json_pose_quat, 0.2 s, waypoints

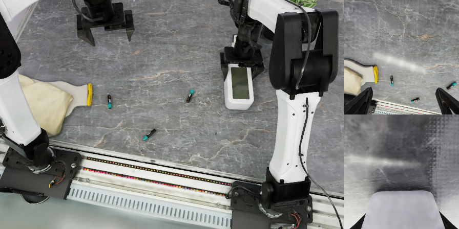R 349 -191 22, -29 -4 -95, 13 -99 1, 75. L 331 179 144, -1 -1 -100, 33 -94 0, 91. Camera -104 -73 710, 39 8 -92, 18 -98 -1
{"right": {"position": [0.349, -0.191, 0.022], "rotation": [0.013, 0.987, 0.062, -0.150], "gripper": 0.075}, "left": {"position": [0.331, 0.179, 0.144], "rotation": [0.002, 0.986, 0.169, -0.007], "gripper": 0.091}}

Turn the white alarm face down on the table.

{"right": {"position": [0.370, -0.187, 0.081], "rotation": [-0.008, 0.996, 0.060, 0.070], "gripper": 0.033}, "left": {"rotation": [-0.002, 0.985, 0.171, -0.003]}}
